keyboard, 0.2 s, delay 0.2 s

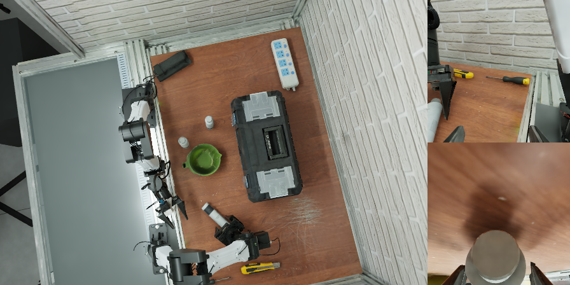R 30 1303 -166, -37 87 31, -66 -1 -75, 58. L -144 1228 -146, 54 -1 -84, -84 0 -54, 60. Camera 1332, -1 99 13, 100 1 0

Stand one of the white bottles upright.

L> a1
